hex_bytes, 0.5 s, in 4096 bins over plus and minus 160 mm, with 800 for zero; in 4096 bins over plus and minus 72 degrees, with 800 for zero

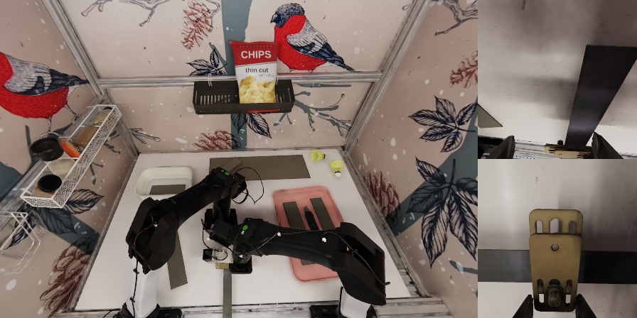R -11 752 216, -14 99 2, -2 -2 100, 32. L -72 726 309, -9 96 -27, 99 10 6, 61. Camera 811, -1 73 68, 100 1 0

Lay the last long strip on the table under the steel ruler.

53565B79C86E8B1812CBC8BE1C499177F9466B83CA
